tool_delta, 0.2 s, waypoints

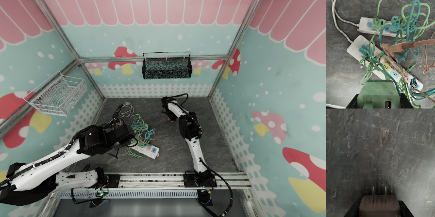R 91 773 521, 27 95 13, 45 -1 -89, 40. L -220 558 238, -4 86 52, 96 -10 25, 40. Camera 795, 0 77 63, 100 0 0

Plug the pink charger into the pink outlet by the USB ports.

R500500500500500500460 L495497503500498499460
